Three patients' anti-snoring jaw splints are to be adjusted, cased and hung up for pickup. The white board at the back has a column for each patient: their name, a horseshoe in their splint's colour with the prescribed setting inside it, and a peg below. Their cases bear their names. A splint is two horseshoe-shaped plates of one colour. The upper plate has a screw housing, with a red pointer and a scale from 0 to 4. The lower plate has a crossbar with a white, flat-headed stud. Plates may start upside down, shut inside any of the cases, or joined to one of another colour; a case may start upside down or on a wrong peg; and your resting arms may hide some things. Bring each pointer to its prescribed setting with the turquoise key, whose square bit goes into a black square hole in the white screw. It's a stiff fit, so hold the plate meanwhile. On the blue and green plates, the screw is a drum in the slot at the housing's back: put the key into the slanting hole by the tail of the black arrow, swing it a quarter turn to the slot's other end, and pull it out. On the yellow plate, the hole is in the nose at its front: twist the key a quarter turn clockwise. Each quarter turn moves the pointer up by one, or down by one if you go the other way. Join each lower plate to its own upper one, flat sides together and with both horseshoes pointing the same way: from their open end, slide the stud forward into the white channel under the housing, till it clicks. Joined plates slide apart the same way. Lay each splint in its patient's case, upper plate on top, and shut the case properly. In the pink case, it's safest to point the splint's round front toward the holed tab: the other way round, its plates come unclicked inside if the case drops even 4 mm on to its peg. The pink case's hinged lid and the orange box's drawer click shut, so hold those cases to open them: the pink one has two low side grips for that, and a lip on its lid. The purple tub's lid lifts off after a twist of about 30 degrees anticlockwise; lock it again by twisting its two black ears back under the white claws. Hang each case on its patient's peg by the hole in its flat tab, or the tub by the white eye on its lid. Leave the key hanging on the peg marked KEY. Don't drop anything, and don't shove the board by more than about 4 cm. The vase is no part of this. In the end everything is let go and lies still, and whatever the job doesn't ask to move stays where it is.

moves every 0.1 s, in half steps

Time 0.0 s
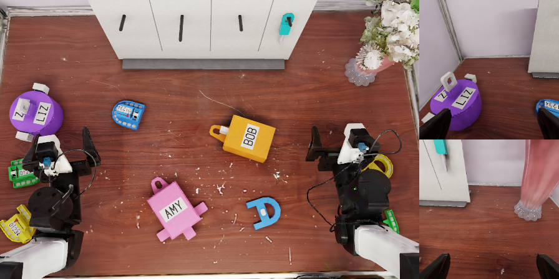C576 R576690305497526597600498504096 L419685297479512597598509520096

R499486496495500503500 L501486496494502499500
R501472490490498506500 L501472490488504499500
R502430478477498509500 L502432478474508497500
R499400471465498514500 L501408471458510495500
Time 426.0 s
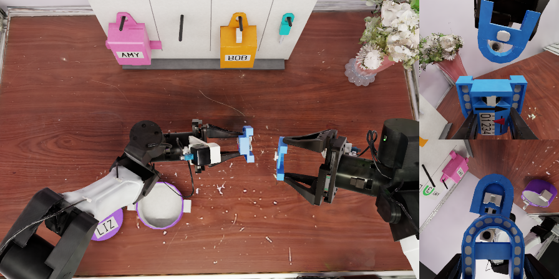C576 R537655279412540527501558419066 L519670290600499506506539408033

R495498497 L540434457546534475490
R495498497 L522462471529522485490
R497498497 L514482477515514491490
R497498497 L515488483512510493490
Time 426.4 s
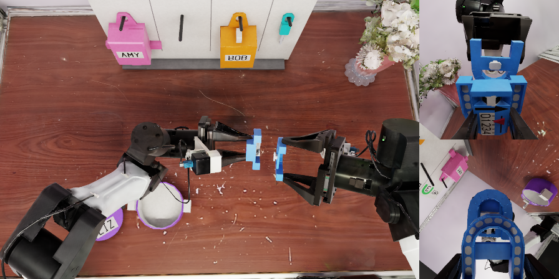C576 R537655279412539526502558419066 L522663286599490494500554416033

L514492487510508494490
L513494489507508496490
L513496491505506495490
L508496494
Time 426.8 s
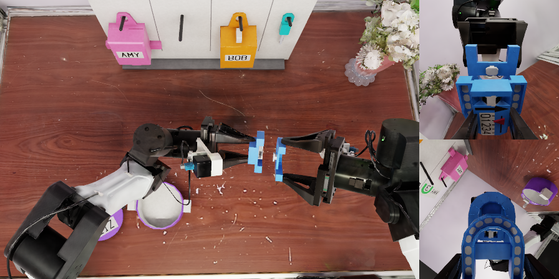C576 R536655279412539526502558419066 L524662285599488490499556417033

L505498497
hold
hold
hold
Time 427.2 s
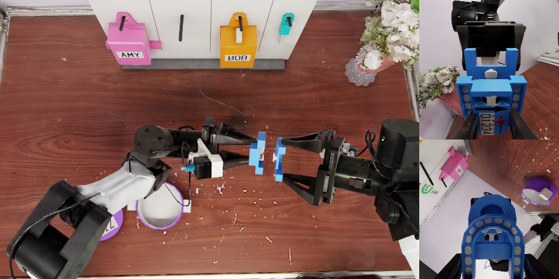C576 R536655279412539526502558419066 L524662284599487489499557418033

hold
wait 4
R500498500500502500508
hold
R498500500
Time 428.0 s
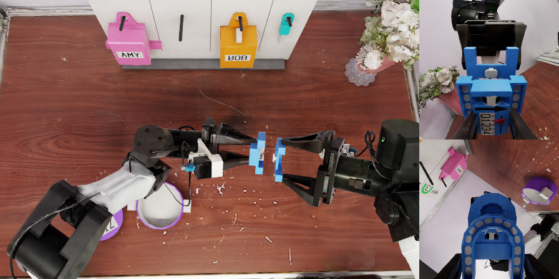C576 R536655278412539526501558419066 L524662284599487489499557418033

R498500501499504498500
R493502502
R493504504
R490504506
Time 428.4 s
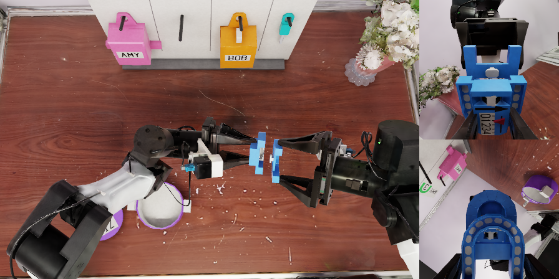C576 R535654278411539525502557418066 L524662284599487489499557418033

R490506508
R487504509
R487504509
R487504511500506498500
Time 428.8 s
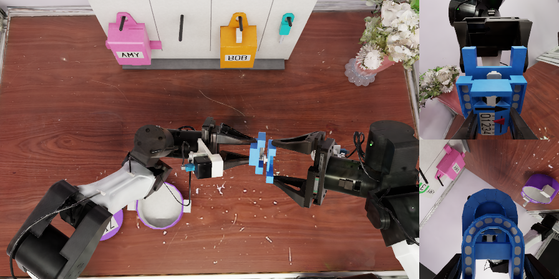C576 R532655278411539525502557418066 L524662285599487489498557418033

R489504512500506498500
R491502512500506498500
R495502511502506499500
R496500509
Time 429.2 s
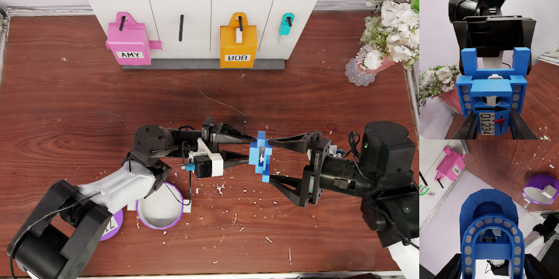C576 R531656278412540526501556417066 L524662285599487490499556417033

R496500507
R496498507 L501498496
R496498507 L501498496
R496498507 L501496496
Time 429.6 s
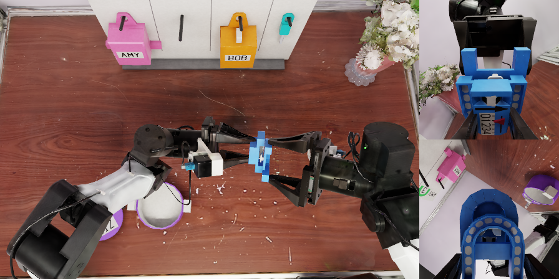C576 R531656278412540527500556417066 L524662285599487490499556417033

R496498507 L501496496
R499498506 L501498494
R499500506 L501498494
R499500504 L501498494
R499500504 L501498494
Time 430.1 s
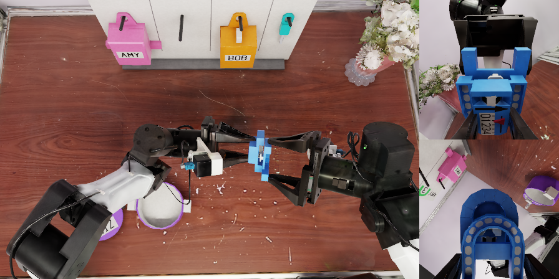C576 R530656279412540527500557417066 L524662285599487491499556417033

R500500506 L502496492
R502502509502502500500 L502494492
R503504513502504500500 L502492490504504499490
R506506516502506500500 L503490488504504499490
R510512519500508500500 L503486486507506498490
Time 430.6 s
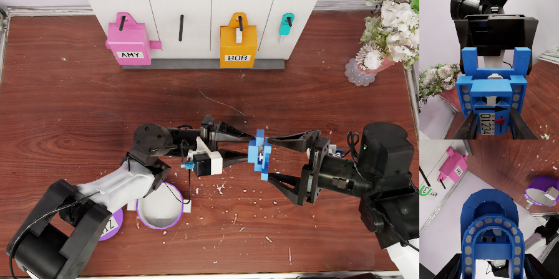C576 R530656279412539528499557418066 L524663286599488491500556417033

R511516521499508498500 L504482483509506496490
R513520522497506495500 L505478481512508495490
R513522522496504493500 L503474480512508495490
R513522520496504491500 L503474478512508495490
